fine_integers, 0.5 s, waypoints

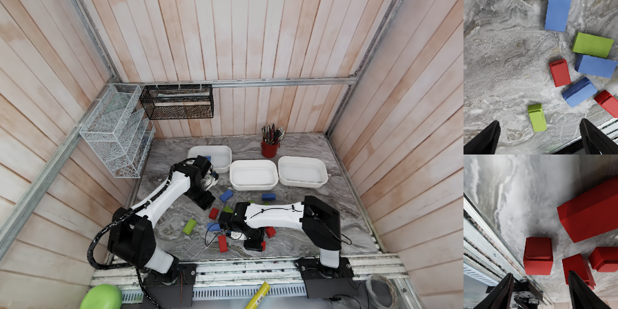R 97 -52 54, -8 -30 -95, 97 -24 -1, 59. L 253 182 127, 6 -5 -100, -65 -76 0, 82. Camera -121 48 897, 63 0 -78, -3 -100 -2
9699,-5208,5352,22981,18106,-3779,5858,25285,18225,12736,29185,-10712,1124,8241

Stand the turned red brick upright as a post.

9452,-5475,2128,23274,18106,-3424,5791,25255,18230,12727,29183,-10711,1115,8302
